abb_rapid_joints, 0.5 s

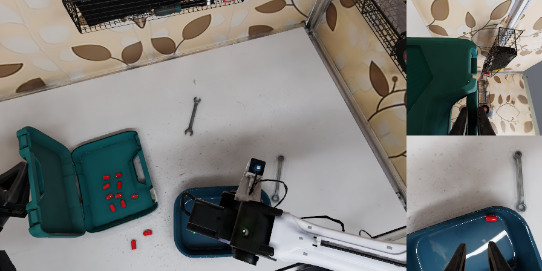R joints 55 93 64 -60 28 89, 227 -116 107, 40 -23 -88, -56 -83 -4, 26. L joints 22 102 38 68 65 -97, 406 310 214, 73 -68 5, 0 7 100, 14. Camera 159 -4 768, 35 -10 -93, -29 -96 0
T_ROB_R: MoveAbsJ [55.2,92.6,64.4,-60.0,28.3,88.7], vmax, fine, tool0;
T_ROB_R: g_MoveTo 26.3;
T_ROB_L: MoveAbsJ [22.4,102.3,38.1,68.1,64.5,-97.3], vmax, fine, tool0;
T_ROB_L: g_MoveTo 14.0;

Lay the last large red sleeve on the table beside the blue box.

T_ROB_R: MoveAbsJ [53.9,91.4,57.0,-57.3,32.0,92.0], vmax, fine, tool0;
T_ROB_R: g_MoveTo 27.1;
T_ROB_L: g_MoveTo 0.0;
